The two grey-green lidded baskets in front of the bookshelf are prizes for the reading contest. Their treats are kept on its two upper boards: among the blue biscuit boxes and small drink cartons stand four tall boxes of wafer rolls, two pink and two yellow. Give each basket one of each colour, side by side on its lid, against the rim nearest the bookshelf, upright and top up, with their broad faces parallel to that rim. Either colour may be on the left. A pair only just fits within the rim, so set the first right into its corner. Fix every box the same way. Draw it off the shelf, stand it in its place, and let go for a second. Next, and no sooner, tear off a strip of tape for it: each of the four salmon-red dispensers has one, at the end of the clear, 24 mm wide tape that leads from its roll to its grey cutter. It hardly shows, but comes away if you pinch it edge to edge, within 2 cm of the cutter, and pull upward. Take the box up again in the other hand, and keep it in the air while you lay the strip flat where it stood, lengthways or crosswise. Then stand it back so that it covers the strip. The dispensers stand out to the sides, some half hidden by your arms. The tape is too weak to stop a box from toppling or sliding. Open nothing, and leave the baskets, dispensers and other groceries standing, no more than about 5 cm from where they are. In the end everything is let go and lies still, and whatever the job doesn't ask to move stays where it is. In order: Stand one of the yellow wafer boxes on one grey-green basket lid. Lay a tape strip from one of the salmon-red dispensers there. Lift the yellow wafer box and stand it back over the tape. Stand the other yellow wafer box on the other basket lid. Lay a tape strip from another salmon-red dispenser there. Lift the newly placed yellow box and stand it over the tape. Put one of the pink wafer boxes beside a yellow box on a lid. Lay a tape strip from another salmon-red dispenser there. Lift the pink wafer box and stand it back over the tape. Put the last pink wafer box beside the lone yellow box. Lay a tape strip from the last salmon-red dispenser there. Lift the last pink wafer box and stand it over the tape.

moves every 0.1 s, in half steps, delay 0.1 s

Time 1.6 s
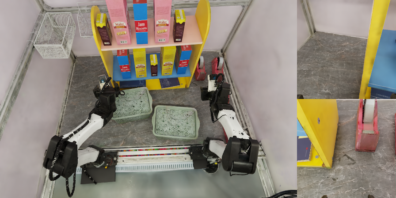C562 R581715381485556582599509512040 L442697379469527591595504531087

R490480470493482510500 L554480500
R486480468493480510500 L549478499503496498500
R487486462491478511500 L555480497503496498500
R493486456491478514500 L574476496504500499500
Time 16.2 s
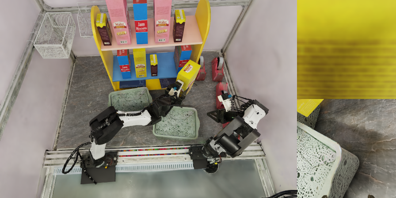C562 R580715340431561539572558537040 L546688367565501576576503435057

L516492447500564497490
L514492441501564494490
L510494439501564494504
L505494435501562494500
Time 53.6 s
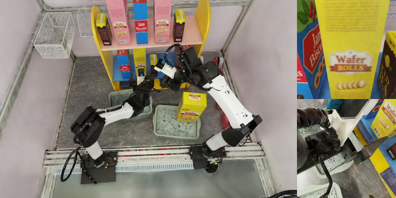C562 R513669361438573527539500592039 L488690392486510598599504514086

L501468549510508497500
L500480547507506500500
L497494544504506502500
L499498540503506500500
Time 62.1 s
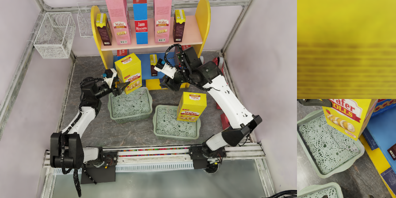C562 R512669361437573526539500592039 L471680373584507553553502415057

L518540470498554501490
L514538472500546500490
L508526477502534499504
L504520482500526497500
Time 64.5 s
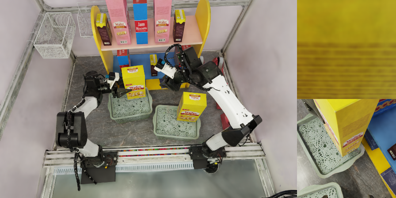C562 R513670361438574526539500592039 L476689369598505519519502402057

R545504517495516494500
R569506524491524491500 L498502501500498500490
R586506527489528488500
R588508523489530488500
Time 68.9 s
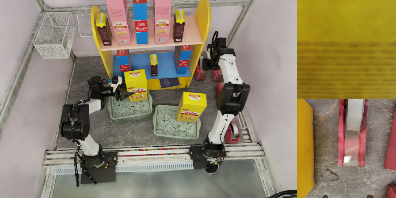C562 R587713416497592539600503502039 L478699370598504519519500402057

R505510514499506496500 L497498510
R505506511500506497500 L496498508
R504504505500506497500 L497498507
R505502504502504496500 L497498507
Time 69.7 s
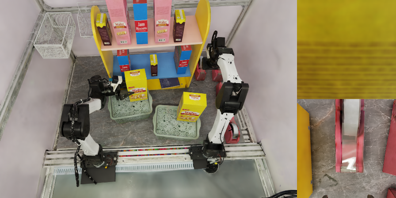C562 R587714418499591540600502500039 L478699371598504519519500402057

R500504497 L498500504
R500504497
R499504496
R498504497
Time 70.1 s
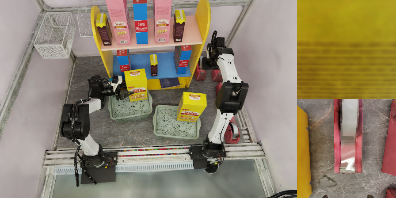C562 R588714418499592540600501499039 L478699371598504519519500402057

hold
hold
hold
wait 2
L502498499502500499526
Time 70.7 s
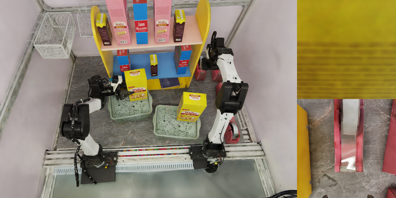C562 R587715418499592540600501499039 L478699371598504520520500402057

L502498499502500499526
L500498497499502498517
L500490490503506498500
L501486487503506498500
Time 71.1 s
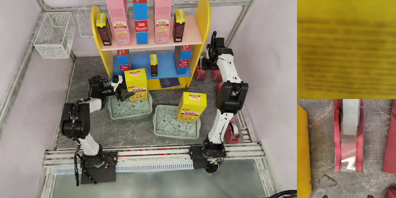C562 R587715418499592540600501499039 L477701373597505523523499403081

L502488486503506498500
R501512512496500501500 L503490488503506498500
R501526522493500500500 L502490489502506499500
R500548534488502501500 L500490493
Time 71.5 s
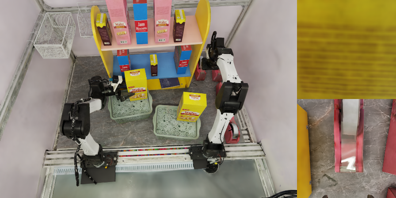C562 R587716420499592539600501499039 L478700372598504521521499402081

R500564534486502501500 L499492496
R500560527486502501500 L500494497
R499552516490500500500 L502494499
R500538510
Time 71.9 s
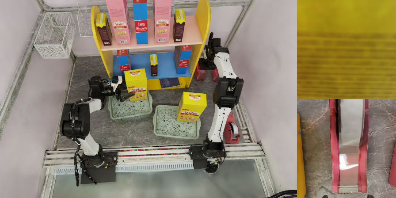C562 R587725424499594534600502499039 L478699371598504520520500402081

R501530509
R501534509
R501534504
R501536504 L500498503
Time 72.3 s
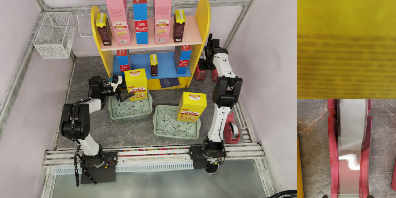C562 R587727425499594535600502499039 L478699371598504520520499402081

R501536504 L500498503
R501538504 L500498503
R501538504 L500498503
R501538504 L500498503
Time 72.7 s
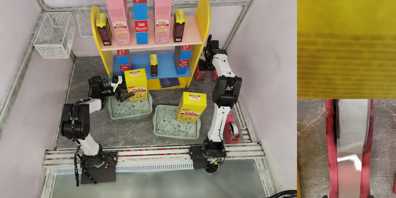C562 R587729425499594535600501499039 L478699371598504520520499402081

R501530502 L500498503
R501526502 L500498503
R500522500
R500520500
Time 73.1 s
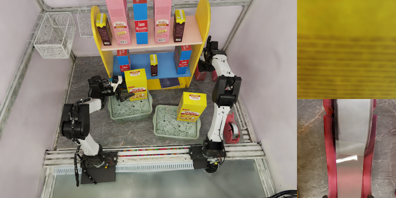C562 R587731426499594535600501499039 L478699371598504520520499402081

R500520500
R500520497
R500518497
R502510499
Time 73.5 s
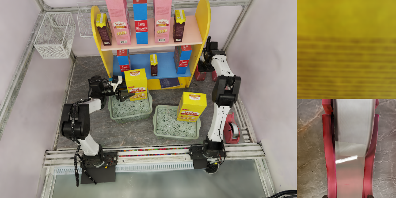C562 R587733426499594533600501499039 L478699371598504520520499402081

R500504500
hold
hold
hold
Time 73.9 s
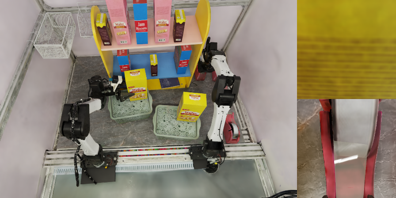C562 R587734426499594533600501499039 L478699371598504520520499402081

hold
R500498500500500500477
R500498500500500500477
R500498500500500500488
R497498500500500500495
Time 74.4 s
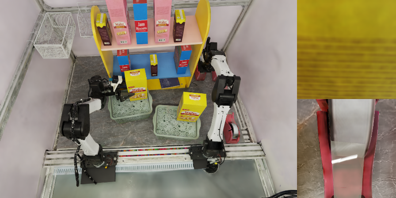C562 R588734426500594533600500498022 L478699371598504520520499402081

R497498500500500500495
R497498500500500500495
R497498500500500500505
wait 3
R498492501
R498486501503500500500
R498480501
R498472501506500501500
R500466503508500501500
R500458503510500500500
R500448503511500502500
R500438503513500501500
R498424504517500500500
R498412504520500500500
R500392503524500500500
R500374503529500499500
R500348503534498500500
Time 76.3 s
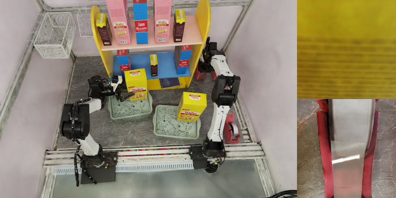C562 R587732425501595533600500498022 L478699371598504520520500402081

R502358506534498500500
R503354508536498499500
R502378476531492502500
R500392446528484504500
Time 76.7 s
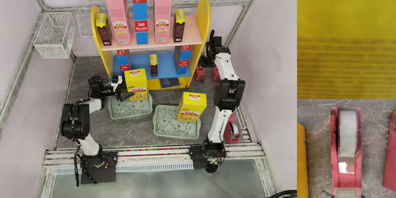C562 R587714425501589546600500498022 L478699371598504520520500402081

R496402424525478507500
R495404425526474506500
R498416432525472504500
R492436431521472505500
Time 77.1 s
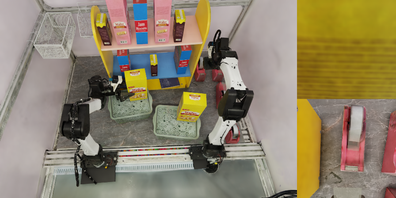C562 R585702411493585552600503508022 L478699371598504520520500402081

R485444429518470504500
R482446424518470504500
R475444422518468504500
R468446419516468505500
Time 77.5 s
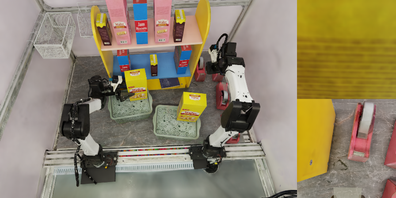C562 R582695400484582555598505520022 L478699371598504520520500402081

R464450420514466505500
R452456426512466503500
R441460432510464503500
R438464439508466501500
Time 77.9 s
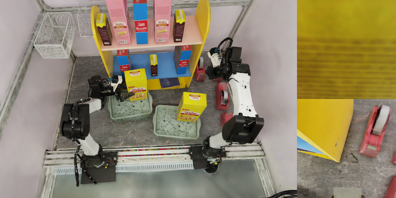C562 R577688389475578557594506533022 L478699371598504520520500402081

R427466447507464503500
R422466450506464501500
R418464456506464501500
R416456460508466501500
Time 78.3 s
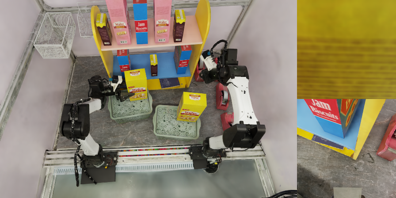C562 R562685382465579550586507551022 L478699371598504520520500402081

R419446463511466502500
R420446464513468501500
R421448463511468502500
R421454463510468500500
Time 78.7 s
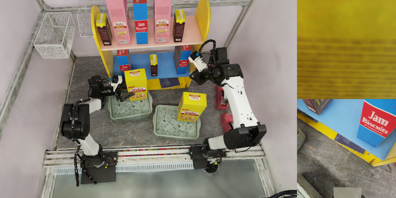C562 R549680377457578546577505563022 L478699371598504520520500402081

R424456466510468500500
R423462469510468500500
R424470471507470500500
R427474471507470500500
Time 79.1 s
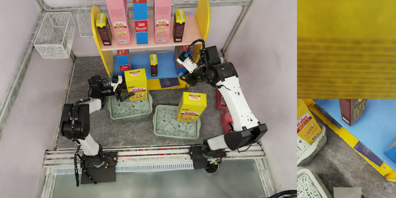C562 R535675371449576539565504576022 L478699371598504520520500402081

R429474470508470501500
R436476473510472500500
R445478476510476503500
R454480481510480503500
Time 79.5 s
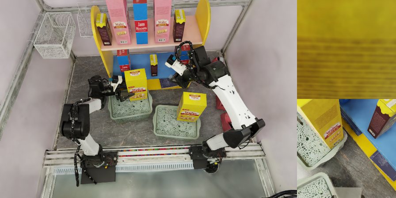C562 R522672366443576532552503585022 L478699371598504520520500402081

R473482490508486501500
R475482493510486503500
R478482494510488503500
R480484492510488503500
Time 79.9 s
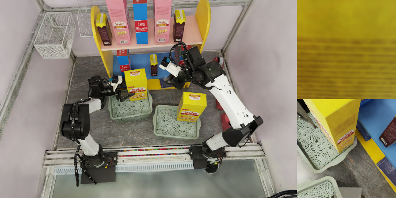C562 R518672363441576529547503588022 L478699371598504520520500402081

R479482495510490503500
R483482497510490503500
R483482497510490503500
R484484499510490503500
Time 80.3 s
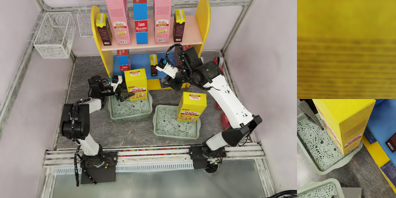C562 R514671362440576527543502590022 L478699371598504520520500402081

R486484498508492504500
R491484501508494504500
R495484504508496504500
R496484505508496504500
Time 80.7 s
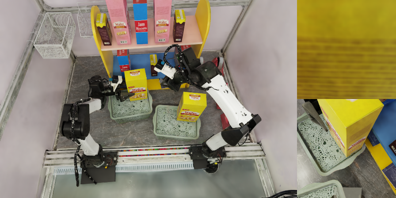C562 R513671361440576526541502591022 L478699371598504520520500402081

R498484504508496504500
R498484504508496504500
R498484504508496504500
R498484504508496504500
R498486504505498504500
R500488503
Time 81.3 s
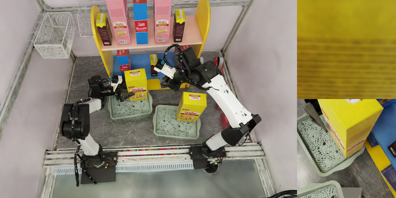C562 R513670361439575526540500592022 L478699371598504520520500402081

R498492501
hold
hold
hold
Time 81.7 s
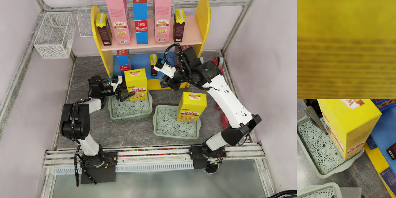C562 R512669361438574527539500592022 L478699371598504520520500402081

hold
hold
L500500500500500500468
L500500500500500500468
L500500500500500500483
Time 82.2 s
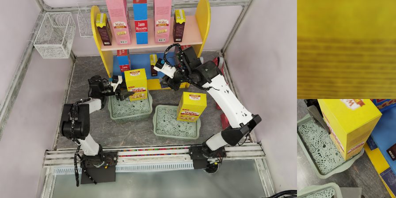C562 R512669361438574527539500592022 L478699371598504520520500402057

L500500500500500500493
L500500500500500500493
L500500500500500500493
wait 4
L499488498
L499476498
L495450496
L494426492
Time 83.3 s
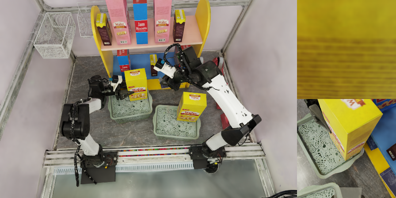C562 R512669361438574527539500592023 L478698371598504520520499402057

L489406488503498500490
L482404486
L483438487496500501504
R492508503497506500500 L468460486492494499500
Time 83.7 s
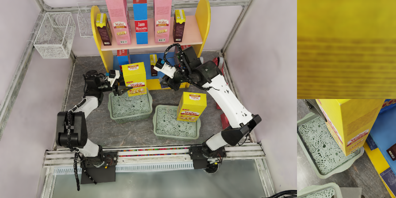C562 R512669361438574527539500592023 L476682371598503522521505402057

R486516508494514499500 L454474481489488498490
R475528516490524497500 L431478476489478498490
R466538522488532497500 L419482470492472499504
R469536525488530497500 L433496472490476497500
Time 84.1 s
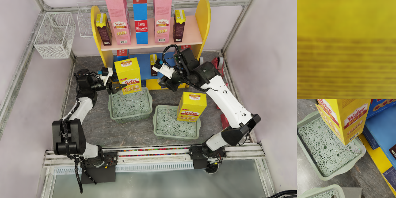C562 R509671361439574528545503589023 L466676369595503532532505405057

R467548534485536493500 L434508477489474495490
R464554539484540495500 L429516477489472495490
R467548534486536495500 L435514483492474496504
R466550535486540495500 L431506481496470498500
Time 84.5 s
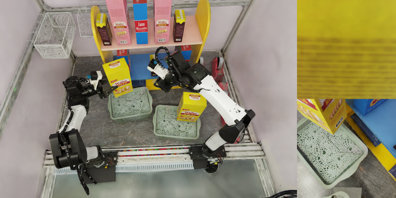C562 R504677363445578530557509582023 L454677366588503547547502412057

R464552536486544495500 L429508480499468498490
R469548532488538494500 L438512483496472498490
R465552533488542494500 L445512486496476498504
R461550535489546495500 L450512489496478498500
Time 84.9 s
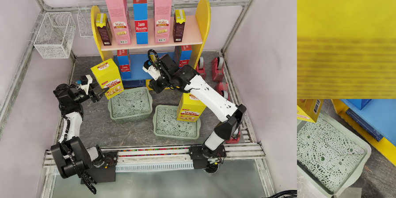C562 R499685365452582531569513571023 L444677364581502559559503419057

R453554537488550497500 L463514490495482496490
R449556539489554498500 L481512491495490496490
R451560541489556498500 L498510494495496496504
R452560540489556498500 L498508497
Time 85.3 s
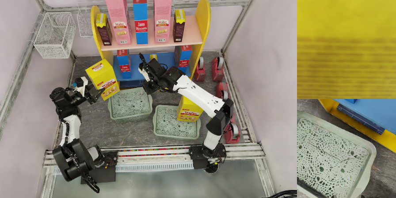C562 R490696368462586533584517551023 L440678363576503564564502423057

R453566537489556498500 L498508497499498498490
R456572535489556498500 L499508496
R473554527494544499500 L498506497499498498504
R477558526496540498500
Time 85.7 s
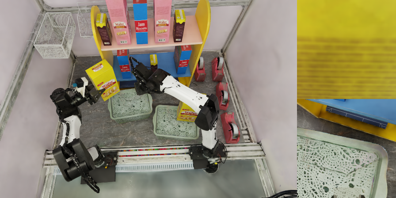C562 R484706371470589534593519531023 L440679363576503565565500424057

R480558524499536498500 L499498498500500500490
R476566525500532497500
R482570520502524496500 L500500500500500500504
R492564516504516495500
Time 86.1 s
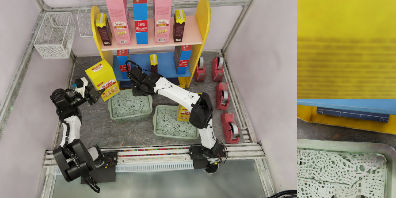C562 R481713372473590535596521520023 L440679363576502565565501424057

R501556514504510495500 L500500500500500500490
R502550516504508495500
R501542514505506494500 L500500500500500500504
R502538513505506494500
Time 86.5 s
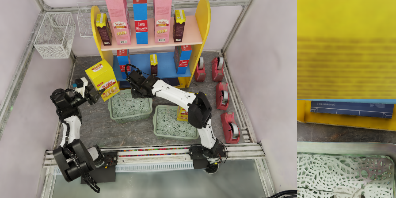C562 R481718372474590535596521518023 L440679363576502565565501424057

R504538512504506492500 L500500500500500500490
R504540512504506492500
R505542511504506492500 L500500500500500500504
R505542511503506490500
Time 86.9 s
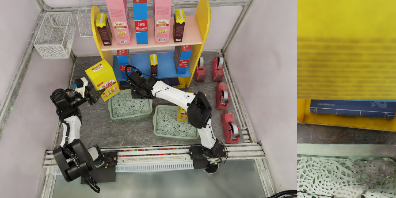C562 R480720373473589536596522517023 L440679363576502565565501424057

R507538510503506490500 L500500500500500500490
R505530511504504492500
R507528510503504490500 L500500500500500500504
R509528509503504490500
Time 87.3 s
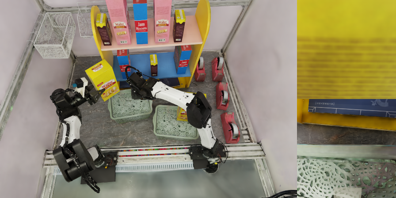C562 R480722373473589536596522517023 L440679363576502565565501424057

R509524509503504490500 L500500500500500500490
R509524509503504490500
R507524507501504492500 L500500500500500500504
R506518505501504492500
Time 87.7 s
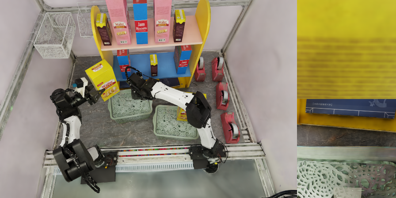C562 R481724374476590537597519516023 L440679363576502565565501424057

R504510502 L500500500500500500490
hold
R500496497 L500500500500500500504
R499496498
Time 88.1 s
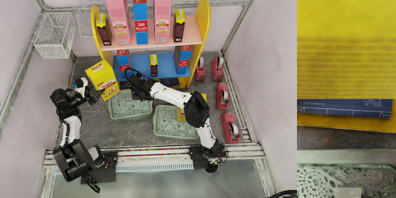C562 R481725374478590538597517515023 L440679363576502565565501424057

R499496498 L500500500500500500490
R499496498
R499496498 L500500500500500500504
R498494501
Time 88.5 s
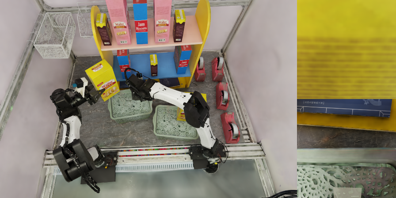C562 R482725374479590538597517515023 L440679363576502565565501424057

R498494501
R498494501 L500500500500500500490
R498496501
R498496501500500503514 L500500500500500500504
